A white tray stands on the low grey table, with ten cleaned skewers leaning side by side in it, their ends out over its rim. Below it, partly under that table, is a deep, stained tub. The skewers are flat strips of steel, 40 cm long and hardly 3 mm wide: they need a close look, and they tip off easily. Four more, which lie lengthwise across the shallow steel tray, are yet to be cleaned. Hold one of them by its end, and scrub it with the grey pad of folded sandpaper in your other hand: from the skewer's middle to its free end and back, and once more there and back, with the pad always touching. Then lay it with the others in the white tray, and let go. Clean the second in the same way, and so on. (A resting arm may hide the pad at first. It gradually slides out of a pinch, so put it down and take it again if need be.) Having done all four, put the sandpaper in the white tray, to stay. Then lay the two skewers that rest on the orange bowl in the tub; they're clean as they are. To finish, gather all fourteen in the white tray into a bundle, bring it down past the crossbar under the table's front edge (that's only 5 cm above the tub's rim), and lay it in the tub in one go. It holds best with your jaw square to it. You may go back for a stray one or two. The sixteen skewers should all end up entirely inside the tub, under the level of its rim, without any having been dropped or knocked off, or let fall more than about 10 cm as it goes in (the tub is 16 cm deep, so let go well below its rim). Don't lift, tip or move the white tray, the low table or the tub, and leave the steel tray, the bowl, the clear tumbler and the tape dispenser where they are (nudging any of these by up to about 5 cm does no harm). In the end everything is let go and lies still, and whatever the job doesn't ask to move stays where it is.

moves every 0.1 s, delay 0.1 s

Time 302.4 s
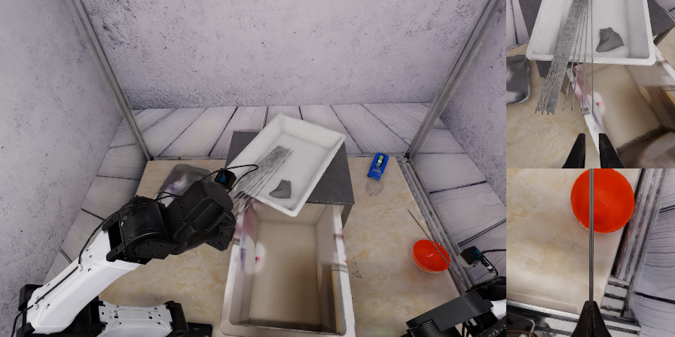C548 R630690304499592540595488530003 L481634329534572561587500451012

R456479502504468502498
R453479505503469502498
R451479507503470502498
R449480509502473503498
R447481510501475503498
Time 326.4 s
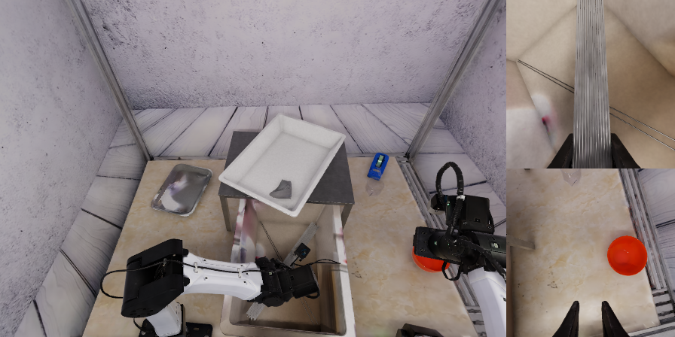C548 R602667329512586549597500476024 L514706327518579558575527440029

L496509510508496498490
L496508510508496498490
L495509509508496499490
L494510509508496499490
L493508509507495501490
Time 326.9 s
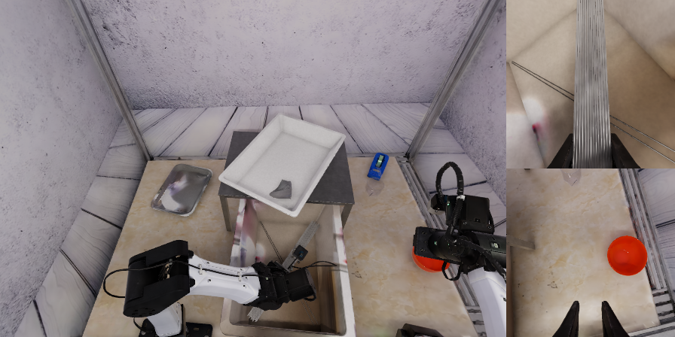C548 R602667329512586549597500476024 L515710329522576561577525441029

L493505508506496502490
L493502507506496502490
L492501507505496503490
L491502507505496503490
L491502506505496504490
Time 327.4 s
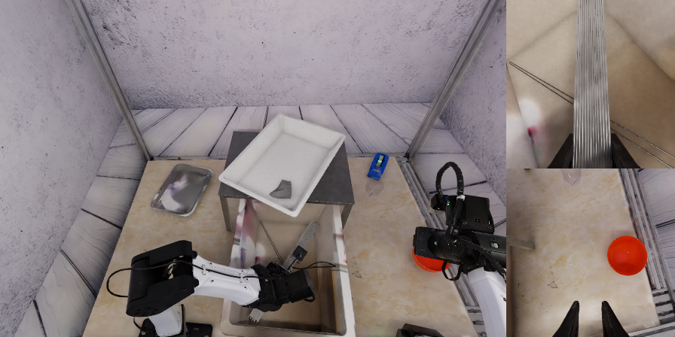C548 R602667329512586549597500476024 L515711329523574563578524442029

L491502505504497504490
L493502504503498503490
L494501502502499502490
L496501500
L498501500
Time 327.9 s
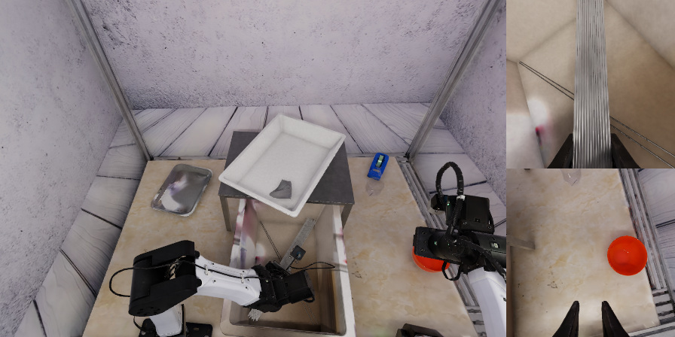C548 R602667329512586549597500476024 L514711331520572566579528446029

hold
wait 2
L500501499499500501514
L500501499499500501509
L500501499499500501507
hold
